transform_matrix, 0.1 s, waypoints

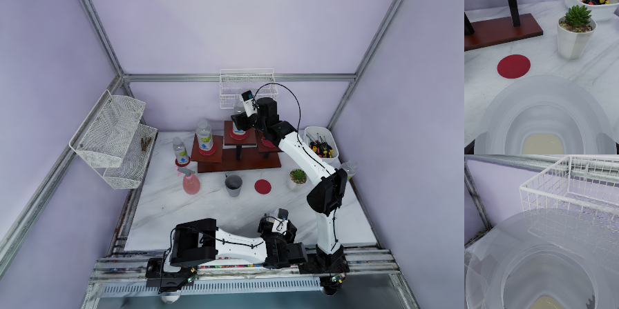R 531 18 339, 78 53 -33, 56 -83 0, 66. L 145 -120 112, 85 -25 -46, -29 -96 -1, 91. Camera -117 74 883, 62 -2 -79, -3 -100 1
right matrix: 0.272 0.562 0.781 0.531 0.179 -0.827 0.532 0.018 0.946 -0.005 -0.325 0.339; gripper: 0.066
left matrix: 0.436 -0.290 0.852 0.145 -0.141 -0.957 -0.253 -0.120 0.889 -0.010 -0.458 0.112; gripper: 0.091

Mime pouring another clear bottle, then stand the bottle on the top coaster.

right matrix: 0.272 0.569 0.776 0.531 0.180 -0.822 0.540 0.018 0.945 -0.007 -0.326 0.339; gripper: 0.092
left matrix: 0.436 -0.289 0.852 0.145 -0.142 -0.957 -0.252 -0.120 0.889 -0.011 -0.459 0.112; gripper: 0.049
